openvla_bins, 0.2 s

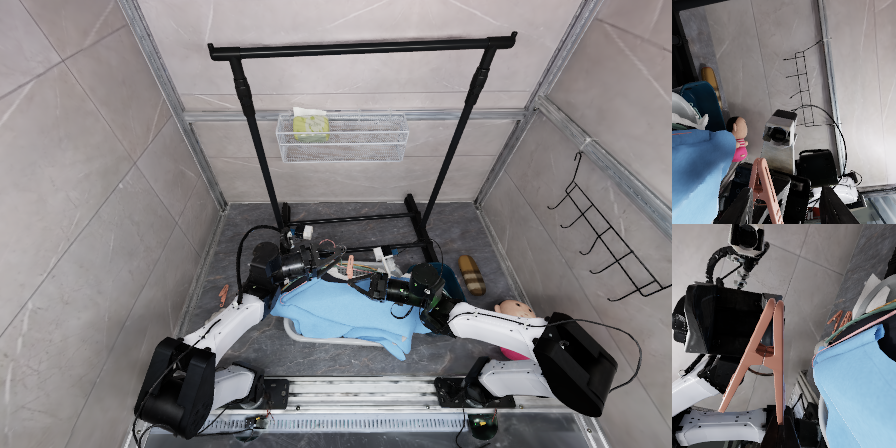R 46 156 725, -97 -14 22, 16 36 92, 2. L -1 86 724, 96 -23 18, 4 -51 -86, 38. Camera 890, -1 -65 -76

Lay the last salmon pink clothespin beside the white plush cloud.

125 128 128 127 125 130 0 132 128 127 127 131 128 107
